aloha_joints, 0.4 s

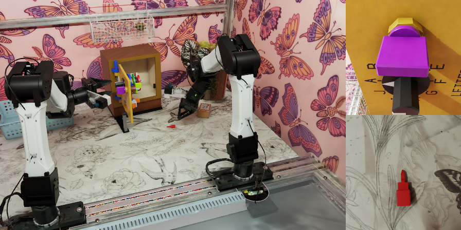R joints 3 103 64 -36 -24 -57, 363 -213 63, 22 44 -87, 89 -45 -1, 26. L joints -14 108 52 55 58 92, 403 62 211, 32 -95 1, 1 0 -100, 42. Camera -685 148 715, 82 -26 -51, -30 -95 0
[-0.240, 1.885, 0.901, 0.967, 1.016, 1.598, 0.45, 0.051, 1.806, 1.125, -0.634, -0.426, -0.994, 0.28]

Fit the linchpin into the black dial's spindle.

[-0.240, 1.885, 0.901, 0.967, 1.016, 1.598, 0.45, 0.077, 1.856, 1.112, -0.564, -0.424, -0.986, 0.28]
